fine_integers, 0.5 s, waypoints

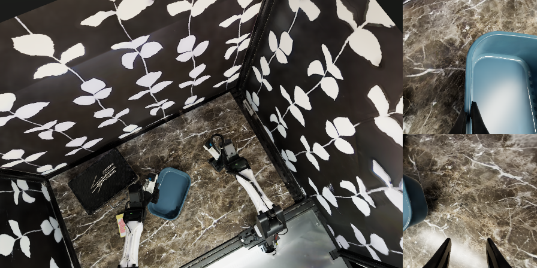R 418 -273 134, 45 32 -83, 31 -93 -19, 41. L 444 28 80, 35 -57 -75, -77 -63 12, 7. Camera 266 -115 1415, 22 -13 -97, -49 -87 1
41797,-27271,13427,-27501,-3735,-7385,4141,44419,2826,8028,23806,-10700,8243,710

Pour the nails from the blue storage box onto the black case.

41846,-27203,13476,-27466,-3842,-7370,4232,43474,2713,5605,23768,-10547,7296,0
